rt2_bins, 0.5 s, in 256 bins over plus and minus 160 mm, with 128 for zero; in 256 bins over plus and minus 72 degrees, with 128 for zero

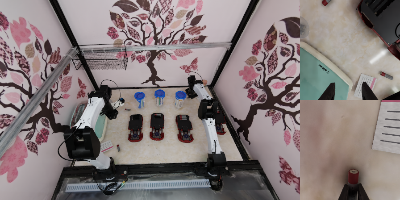R 597 -324 20, 32 -16 -93, -88 -40 -24, 13. L 310 304 181, 18 0 -98, -70 -70 -13, 39. Camera -150 49 860, 65 0 -76, -3 -100 -3

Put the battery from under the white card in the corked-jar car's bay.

0 76 100 176 127 136 106 255 128 128 128 128 128 128 147
